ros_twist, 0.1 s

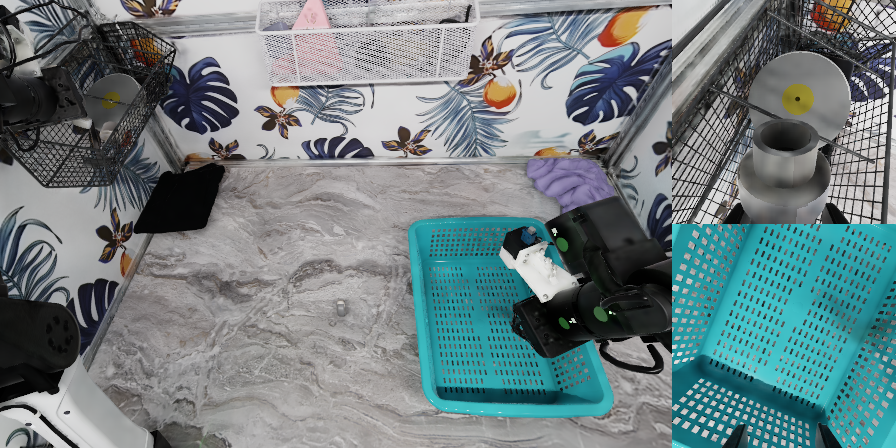R 227 -210 189, 30 15 -94, 43 -90 0, 36. L 470 487 399, 78 32 -54, 38 -92 0, 37. Camera 0 -4 692, 61 12 -78, 8 -99 -9

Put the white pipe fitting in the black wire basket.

right_twist: {linear: {x: 0.000, y: 0.000, z: 0.000}, angular: {x: 0.00, y: 0.00, z: 0.00}}
right_gripper: {position: 0.037}
left_twist: {linear: {x: 0.000, y: 0.005, z: -0.017}, angular: {x: 0.00, y: 0.00, z: 0.00}}
left_gripper: {position: 0.000}
